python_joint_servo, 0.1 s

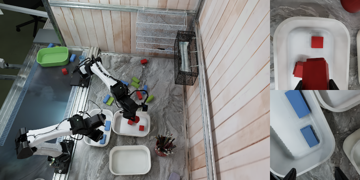R joints 29 70 57 -64 1 -33, 208 -192 140, 21 10 -97, 87 -48 14, 56. L joints -44 133 128 -62 -6 -45, 410 -59 132, 36 -19 -91, 0 -98 21, 36. Camera 451 -510 1233, -4 51 -86, 100 8 0
right.servo_j([0.511, 1.217, 0.987, -1.109, 0.020, -0.571])
right.gripper.move(0.056)
left.servo_j([-0.762, 2.328, 2.239, -1.077, -0.104, -0.777])
left.gripper.move(0.036)

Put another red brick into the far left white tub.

left.servo_j([-0.765, 2.421, 2.264, -1.022, -0.027, -0.760])
left.gripper.move(0.015)
